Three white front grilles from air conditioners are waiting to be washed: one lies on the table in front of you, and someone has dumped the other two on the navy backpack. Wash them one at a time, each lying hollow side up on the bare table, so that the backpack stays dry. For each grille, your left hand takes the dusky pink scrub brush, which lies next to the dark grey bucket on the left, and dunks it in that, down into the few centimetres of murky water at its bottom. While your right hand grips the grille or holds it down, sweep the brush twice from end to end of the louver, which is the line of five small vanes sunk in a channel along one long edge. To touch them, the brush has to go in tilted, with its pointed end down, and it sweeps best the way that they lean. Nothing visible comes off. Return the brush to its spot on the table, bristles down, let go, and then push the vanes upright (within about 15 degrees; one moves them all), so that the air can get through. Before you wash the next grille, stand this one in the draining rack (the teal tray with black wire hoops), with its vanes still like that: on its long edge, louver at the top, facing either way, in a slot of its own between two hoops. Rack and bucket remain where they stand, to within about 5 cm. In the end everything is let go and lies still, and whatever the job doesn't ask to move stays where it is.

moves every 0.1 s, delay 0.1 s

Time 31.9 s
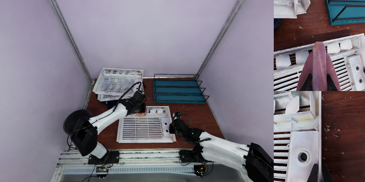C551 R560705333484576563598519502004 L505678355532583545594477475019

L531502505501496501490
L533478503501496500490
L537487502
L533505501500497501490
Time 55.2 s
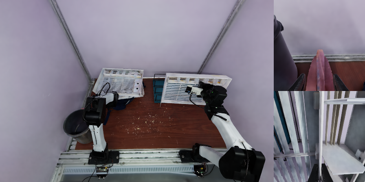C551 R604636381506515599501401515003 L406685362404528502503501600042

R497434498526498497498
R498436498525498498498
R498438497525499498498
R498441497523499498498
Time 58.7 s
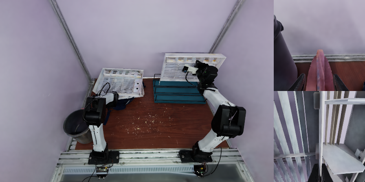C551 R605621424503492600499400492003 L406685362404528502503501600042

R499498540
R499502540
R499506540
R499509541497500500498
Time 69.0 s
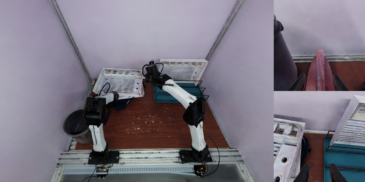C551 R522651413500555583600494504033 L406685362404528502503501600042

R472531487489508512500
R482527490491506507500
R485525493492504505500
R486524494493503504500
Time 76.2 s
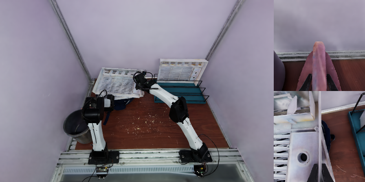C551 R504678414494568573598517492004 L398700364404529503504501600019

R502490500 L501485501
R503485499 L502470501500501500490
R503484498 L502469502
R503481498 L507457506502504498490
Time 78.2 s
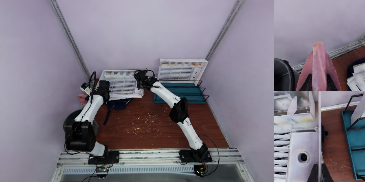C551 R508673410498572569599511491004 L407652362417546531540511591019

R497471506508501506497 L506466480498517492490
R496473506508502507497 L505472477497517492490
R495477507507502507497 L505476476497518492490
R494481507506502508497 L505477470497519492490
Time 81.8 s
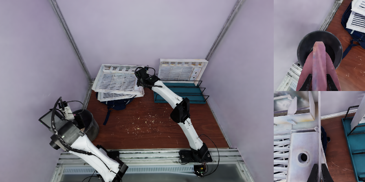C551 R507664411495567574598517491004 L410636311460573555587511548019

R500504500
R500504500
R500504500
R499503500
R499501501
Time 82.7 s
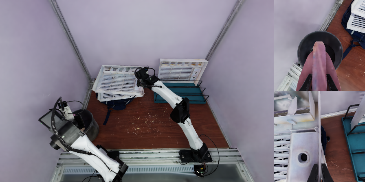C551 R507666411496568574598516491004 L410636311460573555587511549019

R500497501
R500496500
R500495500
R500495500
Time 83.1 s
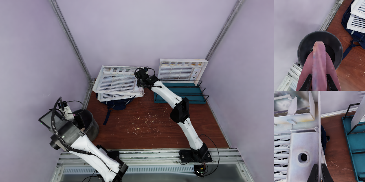C551 R507667411496568573598515491004 L410636311460573555587511549019

R507487490498500503497
R513479479495500504497
R514478478495500504497
R521476469495500504497
R526476463497500503497
R530480457497499503497
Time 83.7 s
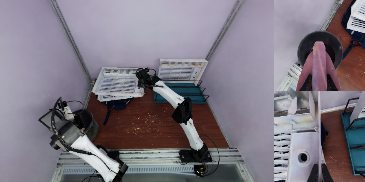C551 R510666406495572569598516491004 L410636311460573555587511549019

R529482459499499503497
R527485462501499505497
R526488464502499505497
R526491464502499505497
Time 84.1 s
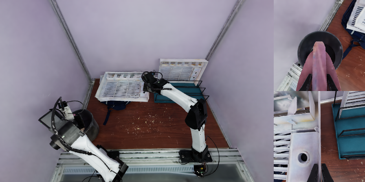C551 R521665391494575566599515492004 L410636311460573555587511549019

R526492464502498505497
R526494463502498505497
R526495462502497504497
R526497462502497504497
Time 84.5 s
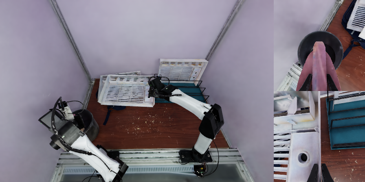C551 R529665380492574567598517493004 L410636311459573555587512549019

R526499463502497503497
R526502463502497503497
R526504463501496502497
R527507463501496502497
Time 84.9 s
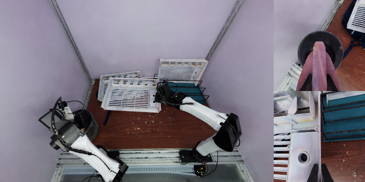C551 R537664370489572568598520494004 L410636311459573555587512549019

R527508463501496501497
R526511463500496501497
R526513464500496501497
R526517465500496501497
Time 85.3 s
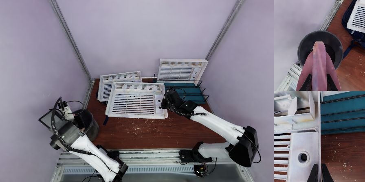C551 R546666359487571569598521497004 L410636311459573555587511549019

R527519465499496501497
R528524467498497501497 L495511506497500497490
R529527470497497500497 L489521513495501494490
R529533473496497499497 L484529518493501492490
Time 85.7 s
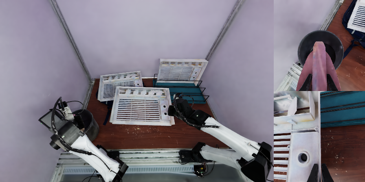C551 R555669349484569571597524499004 L410638311460574554587511549019

R528538475495497499497 L480531523493501492490
R526543478494496498497 L479529524493500494490
R524544480494496498497 L480526524494500495490
R522545483494496498497 L481526523494499496490
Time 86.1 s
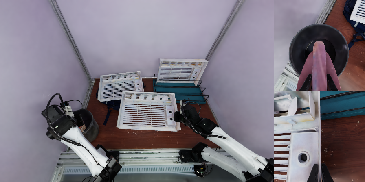C551 R566678342485570570597523497004 L405649316470584546588506546019

R520546484493495499497 L482528522494499496490
R510534488494495500497 L488520517496499497490
R506536489494494500497 L489521515496499497490
R504539490495494500497 L490524515495499496490
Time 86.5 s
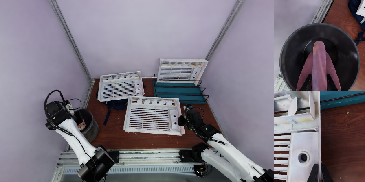C551 R575688340490573568598520493004 L400657322476589539589504546019

R500547490495494501497 L490535515493499494490
R499549490495495500497 L492540514492499494490
R495537492496494500497 L494528510495499496490
R494527494497495501497 L496522508496499497490
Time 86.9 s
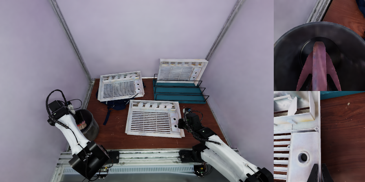C551 R577700338491575565598517494004 L398669325482593531589502547019

R493519496498495502497 L496520507497499498490
R494518496498496502497 L498523505496500497490
R495519493497496501497 L500520504496500497490
R496520490495496501497 L501516503497500498490
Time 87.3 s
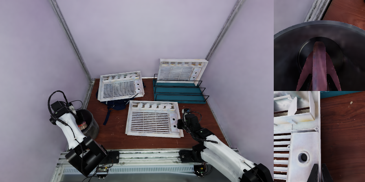C551 R576701340490573568598518495004 L396674326483594528588501547019

R496519488494496500497 L501514503497500498490
R496518488494496500497 L502515502497500498490
R497518488494496500497 L502515502497500497490
R498518488494496500497 L502515502497501497490
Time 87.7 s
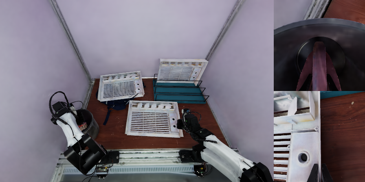C551 R576702340489572568598519496004 L396677327484595527588501548019

R498516489494496500497 L502514502497501497490
R498512491495497500497 L502514501497501497490
R499508493496497499497 L503511501497501498490
R501506494497498499497 L503508500
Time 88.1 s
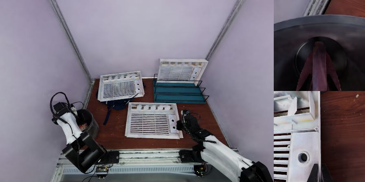C551 R575704339487574566598520497004 L395680327486596525588501548019

R502505495497499498497 L503506500
R502505495497499498497 L504505500
R502505496497500498497 L504506500
R502505496497500498497 L504506500
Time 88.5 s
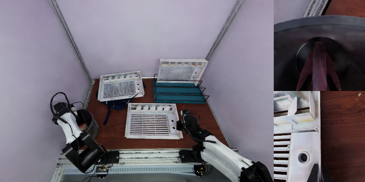C551 R574704338486574566598520498004 L395680327485596525588501548019

R502505496497500498497 L504505499
R503504496 L503503499
R503504496 L502501499
R502504496
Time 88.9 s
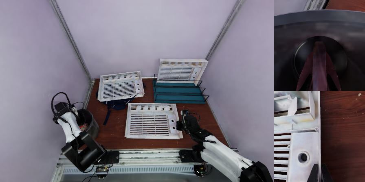C551 R574704338486574566598520498004 L396682327487596524588501547019

R502504496
R503503497
R503503497
R502503497
R502502497
R502502497
R502502497
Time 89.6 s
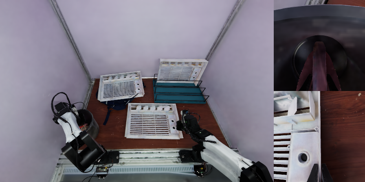C551 R575704338486574565598520498004 L396682327487596524588500547019

R502503498
R502503498
R502503498
R502502498
R502502498
R502502498
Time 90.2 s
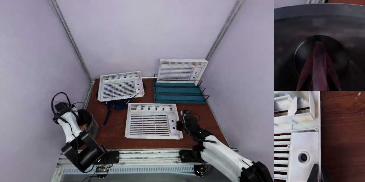C551 R575704338486575565598520498004 L396682327487596524588500547019

R501502499
R501502499
R501502499
R501502499
R501502499
R501502499
R501502499
R500502499 L501478500504500503490
R500502499 L503457499508500506490
R500502499 L506437495512500510490
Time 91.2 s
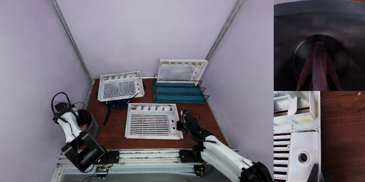C551 R575704338486575565598520498004 L397680326487596524588500547019

R501502499 L508425491516501513490
R501502499 L515428481517501512490
R500502499 L521437475515502511490
R500502499 L524444470514502510490
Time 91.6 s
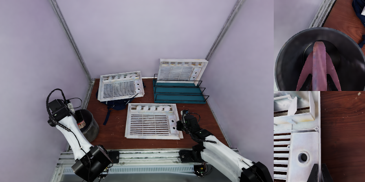C551 R575704338486575565598520498004 L399659324474589538588506548019

R500502499 L526447470513502510490
R501502499 L530449475513503510490
R501502499 L534451481513505509490
R501502499 L536464499509510504490
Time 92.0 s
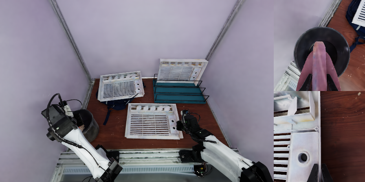C551 R575704338486575565598520498004 L407643314463579549586510549019

R500502499 L537477514506513499490
R500502499 L536490525503515495490
R500502499 L530495525501510493490
R500502499 L526496524501505494490
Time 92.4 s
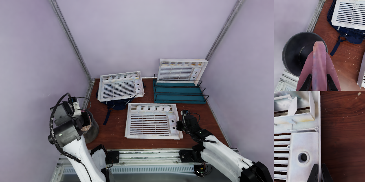C551 R575704338486575565598520498004 L421637318476577559595507531019

R501502499 L525495525502504495490
R501502499 L526498525503503495490
R501502499 L525499525504502495490
R500502498 L525500526505502496490
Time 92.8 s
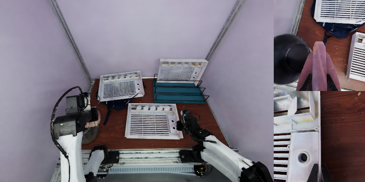C551 R575704338486575565598520498004 L434639326491582557599500516019

R500502499 L526502527505502496490
R500502499 L527505528505503496490
R501502499 L528506530504503495490
R501502499 L529507531504503495490
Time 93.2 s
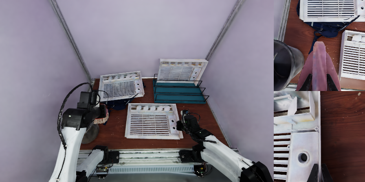C551 R575704338486575565598520498004 L443643331498583556600497508019

R501502498 L531506531504504495490
R500502498 L532507531505504495490
R500502498 L533507530505505495490
R501502499 L533506529505505495490
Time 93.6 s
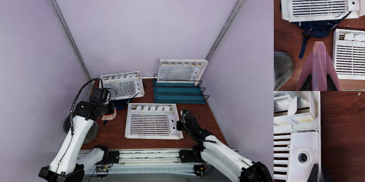C551 R575704338486575565598520498004 L453649338505585552600493501019

R501502499 L535507530504505494490
R500502499 L536508530504506494490
R500502498 L538509529504506493490
R500502499 L540509528504507493490
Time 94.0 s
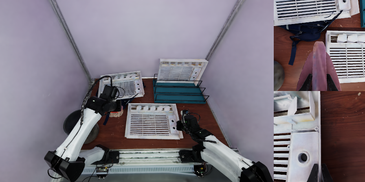C551 R575704338486575565598520498004 L463654345511586550599491494019

R501502499 L541508527503507492490
R501502499 L541508527503508492490
R500502499 L541508527503508492490
R500502498 L542506527504508492490
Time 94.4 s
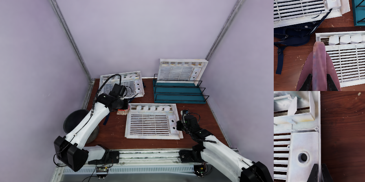C551 R575704338486575565598520498004 L475661352518587545598487486019

R500501499 L543505527504508492490
R501502499 L541507526504508492490
R501501499 L538507526505507491490
R500502499 L528499521506505492490
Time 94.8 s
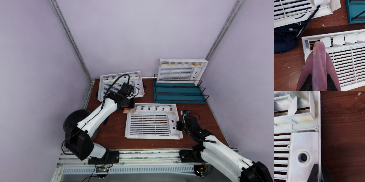C551 R575704338486575565598520498004 L485668357523588541597484480019

R500502498 L519502516507503493490
R500502499 L512506511506502494490
R501502499 L509512508505502495490
R501502499 L507512507504502496490
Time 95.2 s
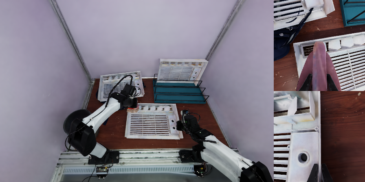C551 R575704338486575565598520498004 L489673360527587542596481477019

R500502499 L507507508505501496490
R500502498 L507504509505501496490
R500502499 L507503509505501496490
R501502499 L507503508504501497490
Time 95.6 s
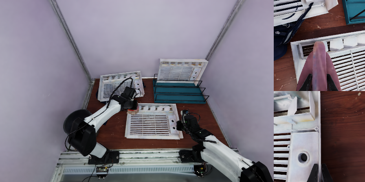C551 R575704338486575565598520498004 L489677360528586542595481477019

R500502499 L506504508504501497490
R500502499 L506505507503501497490
R500502499 L505504506503501497490
R501502499 L505501506503501497490
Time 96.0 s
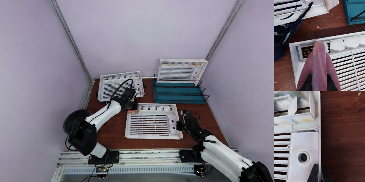C551 R575704338486575565598520498004 L490679361528586543595480477019

R501502499 L504500505503501498490
R500502499 L504499504502501498490
R500502498 L504499504502501498490
R500502499 L504499504502501498490
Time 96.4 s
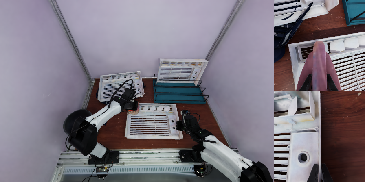C551 R575704338486575565598520498004 L490680361528585544595480477019

R501502499 L503498504
R501502499 L503498503
R500501499 L502498502
R500502498
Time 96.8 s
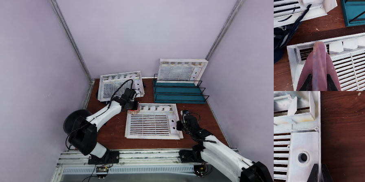C551 R575704338486575565598520498004 L490680362530584545595479476019

R500502499
R501502499
R500502499
R500502499
R500502499 L511507501
R501501499 L524514502
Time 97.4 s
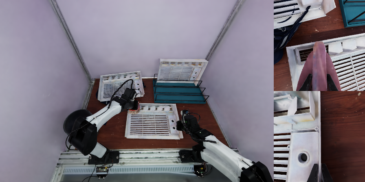C551 R575704338486575565598520498004 L491680362530584545595479475019

R501502499 L532499501
R500502499 L533479501
R500502498 L536487499
R500502498 L534501498
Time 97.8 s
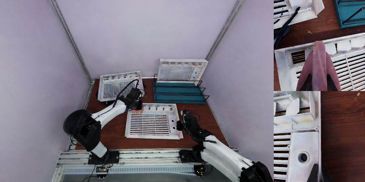C551 R575704338487575565598519498004 L500679362531584545594480473019

R500502498 L528516498499497500490
R500502498 L526519502500495500490
R500502498 L528495503501495499490
R500502498 L530475500500496500490
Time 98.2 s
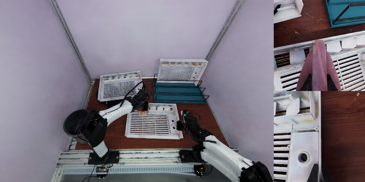C551 R575704338487575565598519497004 L510682362531584545594480473019

R500502498 L535485500499499498490
R500502498 L532500498499500497490
R500501498 L523517498498500497490
R500502498 L523523501498501496490
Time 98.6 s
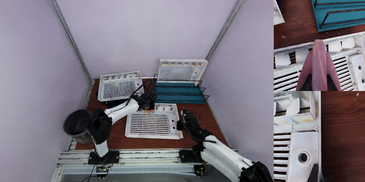C551 R575704338487574565598519497004 L521681361534583544593478471019

R500502498 L526499502500503494490
R500502498 L528475501500505493490
R499502498 L534485500500506492490
R499502498 L535498499500507491490
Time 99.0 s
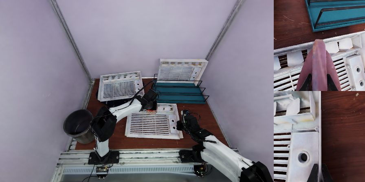C551 R575704338487574566598519497004 L527681363538582543591474469019

R499502498 L531514498499507492490
R499501498 L530522500499507493490
R499502498 L530500501500507493490
R499502498 L531475500501508492490
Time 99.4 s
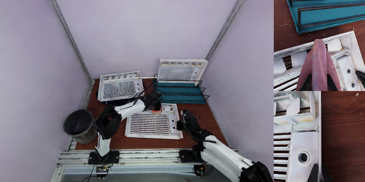C551 R575704338488574566598519497004 L535684363546579539587468463019

R499502498 L537484500500509490490
R499502498 L539499498500510490490
R499502498 L535515498499510491490
R499502498 L534521500500509492490
